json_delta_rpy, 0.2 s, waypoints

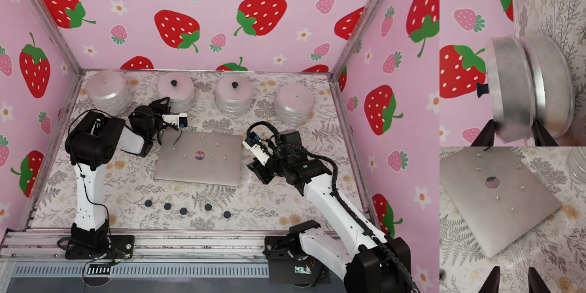R 236 -168 127, 44 49 -75, 74 -67 0, 30. L 528 146 59, 93 -29 -21, -20 6 -98, 41. Camera -144 -49 891, 50 -1 -87, 0 -100 2

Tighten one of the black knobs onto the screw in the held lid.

{"right": {"grip": 0.32}, "left": {"position": {"x": -4.1, "y": 1.0, "z": -11.8}, "rotation": {"roll": 0.9, "pitch": 0.7, "yaw": 0.0}, "grip": 0.32}}
